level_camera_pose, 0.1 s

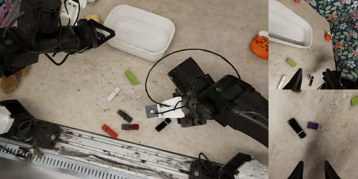R 137 643 222, -10 96 25, -15 -26 95, 36. L -75 513 381, 77 48 43, 61 -75 -25, 42. Camera 733, 0 92 40, 100 0 0
R534661305490596525485474595036 L481628345577548543561425475042

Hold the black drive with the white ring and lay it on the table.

R524662296499600503443497582036 L484626342579549536557420482042
